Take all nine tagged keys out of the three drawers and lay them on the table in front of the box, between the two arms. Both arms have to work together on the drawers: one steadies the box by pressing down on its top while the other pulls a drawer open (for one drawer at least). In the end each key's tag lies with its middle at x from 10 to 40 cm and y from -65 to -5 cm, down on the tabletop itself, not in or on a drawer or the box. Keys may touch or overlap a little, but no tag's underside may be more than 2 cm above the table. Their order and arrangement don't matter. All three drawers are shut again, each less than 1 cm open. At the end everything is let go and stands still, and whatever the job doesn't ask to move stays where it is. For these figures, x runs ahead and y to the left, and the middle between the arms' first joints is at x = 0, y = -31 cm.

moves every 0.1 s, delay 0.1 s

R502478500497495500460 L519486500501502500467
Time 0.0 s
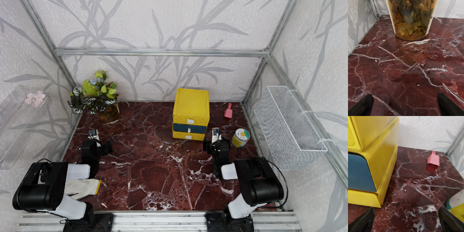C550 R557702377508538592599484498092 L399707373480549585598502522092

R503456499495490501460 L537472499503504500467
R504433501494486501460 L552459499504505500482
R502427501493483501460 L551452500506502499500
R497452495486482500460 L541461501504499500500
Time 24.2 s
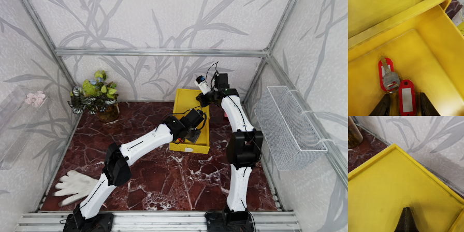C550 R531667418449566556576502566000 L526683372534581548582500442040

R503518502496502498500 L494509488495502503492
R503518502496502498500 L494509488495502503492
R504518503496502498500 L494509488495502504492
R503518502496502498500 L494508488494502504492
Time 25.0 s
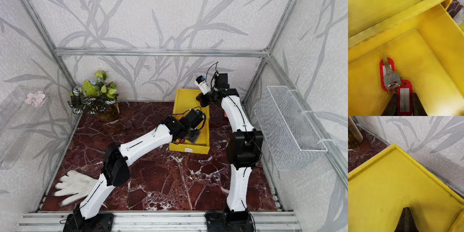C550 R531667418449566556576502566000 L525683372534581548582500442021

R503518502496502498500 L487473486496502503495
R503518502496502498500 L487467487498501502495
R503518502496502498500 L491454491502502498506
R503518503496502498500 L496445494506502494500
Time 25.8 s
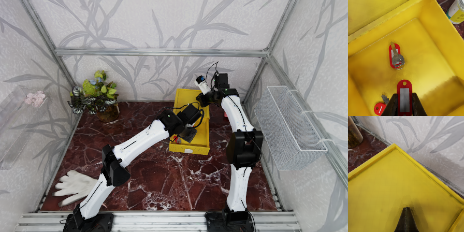C550 R531667418450566556576503565000 L519673365529586541580501440020

R497486513497502498500 L476445485512497490500
R500476513 L477448489514495488500
R501466512504502499500 L477456493514492487500
R501455512507501500500 L472466492513491489500
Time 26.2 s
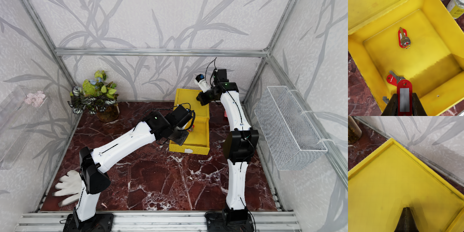C550 R532667418453574548577508564000 L507666357529585543581502441020

R499454513511500502500 L483468498512492489500
R498461512512500502500 L484467499512492489500
R497474509510499502500 L481467497512491488500
R497475515512499502500 L472470491512490490500
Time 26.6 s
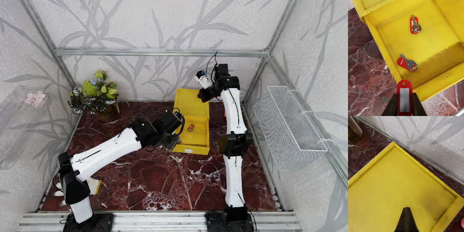C550 R533662415454577544577510562000 L496666351527584547585502447020

R497471521515499503500 L480468495512492490500
R496469524517499503500 L482472497512491490500
R495470524517499503500 L480482497511489490500
R495474522515499502500 L473492493509488492500
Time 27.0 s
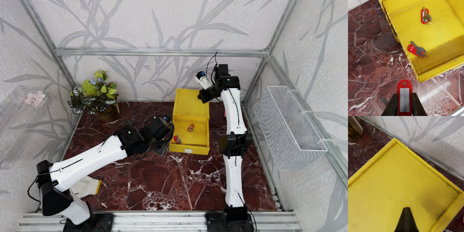C550 R533660416454576546577509563000 L486666346525582551588502453021

R496480520513499502500 L483486498509490492500
R497484517510499502500 L494491505509490491500
R498487514508500502500 L501502508509490491500
R498490511506500501500 L499518507507489493500
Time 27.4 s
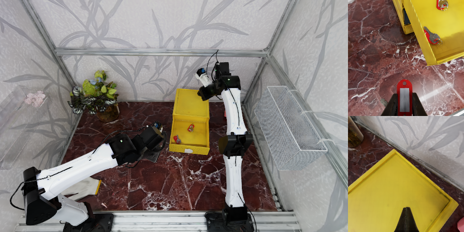C550 R532657419453572551577505564000 L479671342520583553592503460021

R499493508504500501500 L502507508508491493500
R500496505 L507503512509491491500
R500498502 L511505514509491490500
L510517513508490492500
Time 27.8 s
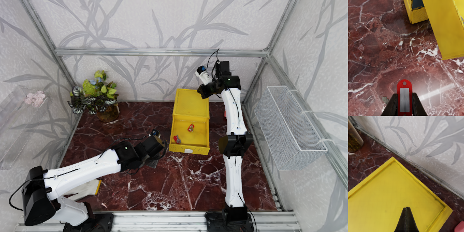C550 R532655421452569555577503564000 L477682341515584552594503467021

L510510512507491493500
L513513514507491493500
L513516515507491493500
L511526514506490494500
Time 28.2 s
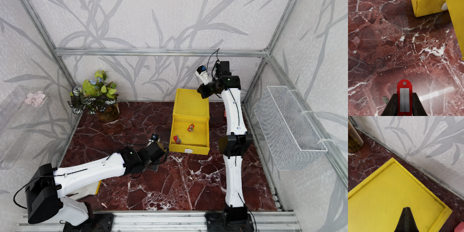C550 R532655421452569555577503564000 L477692341512585552596503473021

L511518512506492495500
L512517513507492494500
L514517514507491493500
L512523514507490494500
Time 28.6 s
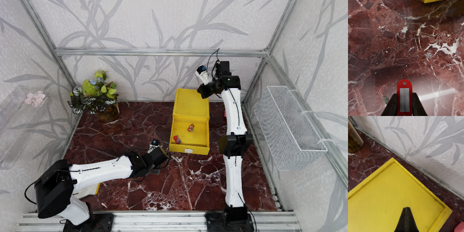C550 R532655421452569555577503564000 L476704341508586551598503479021

L511518513506492495500
L512513513507493494500
L513508515508494493500
L512508514508494494500
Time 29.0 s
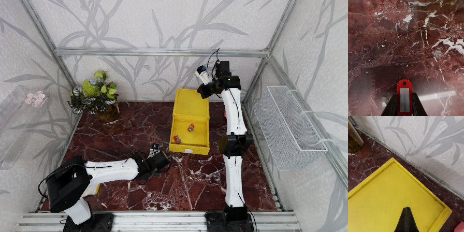C550 R532655421452569555577504564000 L476714341504587549599503485021

L511507513507495495500
L511503513507496496500
L511499513508497495500
L510498512508497496500
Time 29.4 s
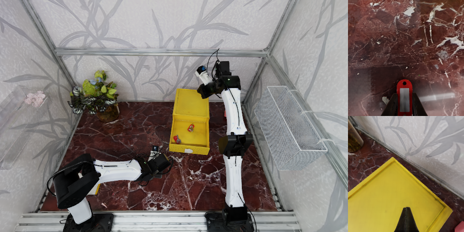C550 R532655421452569554577504564000 L477719341503587549599503488021

L509498512508497496500
L510499512507498496500
L509500512507498497500
L509499511507498497500
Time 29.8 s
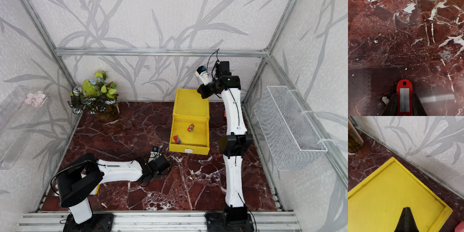C550 R532655421452569554577504564000 L477721341503587549599503489021

L509496511507498497500
L508495510506499497500
L507495509506499497500
L507495508506499498500
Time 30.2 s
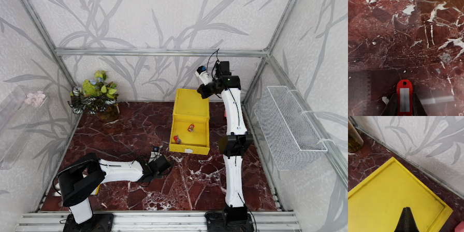C550 R532655421452569554577504564000 L477722342504586551599502489021

L506495508505499498500
L506495507505499498500
L505495506504499498500
L504495505503499499500
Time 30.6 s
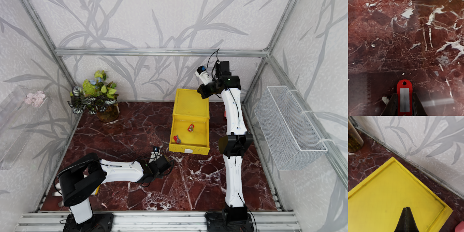C550 R532655421452569554577504564000 L478721343505584553599501490021

L502496504
L502497502
L502497502
L503498502
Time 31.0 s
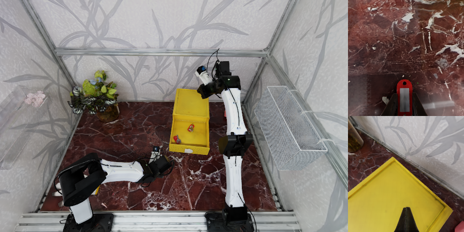C550 R532655421452569554577504564000 L478721343504584555600501490021

L503498502
L502498501
hold
hold
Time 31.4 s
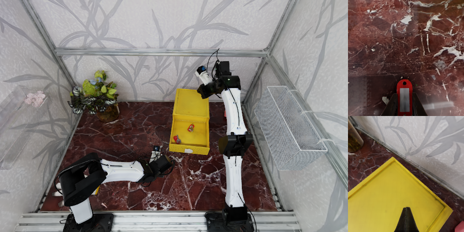C550 R532655421452569554577504564000 L479721344505583555600501490021

hold
R500500485499499498540 L500497500500500500540
R499500470498498497540 L500495500500500500540
R500496458498498496539 L500493499500500500527
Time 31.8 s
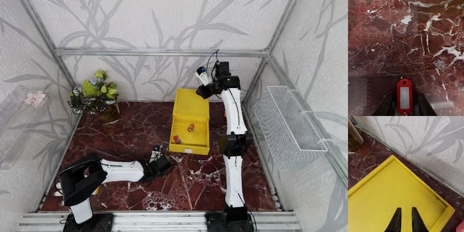C550 R532662417453574547577509563038 L479720344505583555600501490059

R499475456506497496517 L500480494501500500505
R496460463512496496509 L500466490503500499500
R495473463509496495500 L501455487505500499500
R496486460505496495500 L502450484508500498500
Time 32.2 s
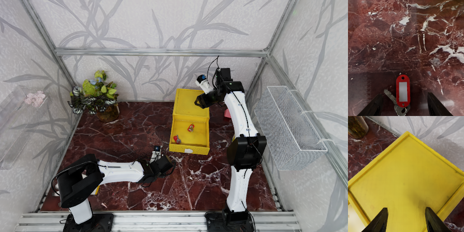C550 R532658402454576546576507564055 L481714342506582557599501489064

R497492459503496494500 L500454479510499499500
R498491458502496494500 L497458475511498500500
R498488471504497496500 L494471483508497501500
R498488469503497496500 L495469486508497501500
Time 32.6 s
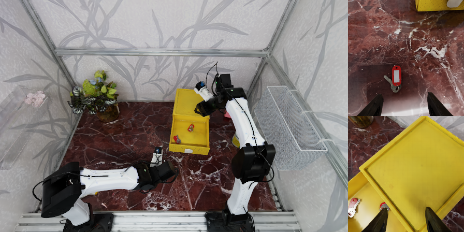C550 R531658390456579543575505566055 L484702334509576564599500486064

R499492463502497495500 L497466485510497500500
R499494455500496495500 L500459480512497499500
R499492465501497496500 L499467484509498499500
R500492464501497496500 L501467488510496499500
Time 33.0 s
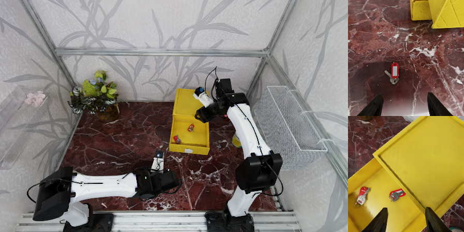C550 R531657380458581541573504568055 L487692327510570571599500486064

R500497461500497495500 L502467488511496500500
R499501452498496494500 L508462485512496500500
R499497463499497495500 L505473488509498501500
R501496463500497495500 L505479492509497503500
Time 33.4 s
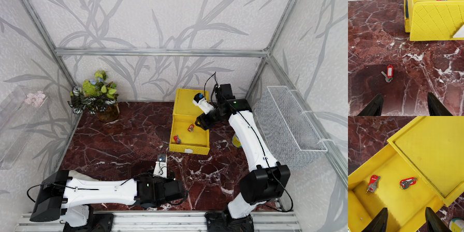C550 R530657369460583538572503570055 L493681322513562577599495487064

R502500460499497495500 L507480492510497504500
R501504451497497494500 L516474489512497504500
R501501462498497496500 L511479491510498503500
R502498476499498497500 L513482499511497503500
